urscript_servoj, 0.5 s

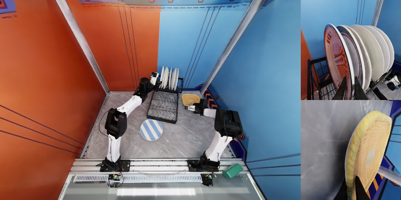R joints -11 117 63 9 -5 -95, 497 -391 29, 72 -6 -69, 69 -5 72, 13. L joints -25 121 103 14 22 -3, 549 -21 314, 69 -72 -7, -72 -70 6, 16. Camera -56 58 795, 65 0 -76, 0 -100 0
servoj([-0.1976, 2.0379, 1.1076, 0.1552, -0.0819, -1.6575]) # right
rq_move(219) # right
servoj([-0.4380, 2.1101, 1.8021, 0.2474, 0.3769, -0.0587]) # left
rq_move(213) # left

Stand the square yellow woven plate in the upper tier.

servoj([-0.2003, 1.9307, 1.0501, 0.1948, -0.0909, -1.6506]) # right
rq_move(255) # right
servoj([-0.4141, 2.0079, 1.6067, 0.1877, 0.4034, -0.0715]) # left
rq_move(216) # left
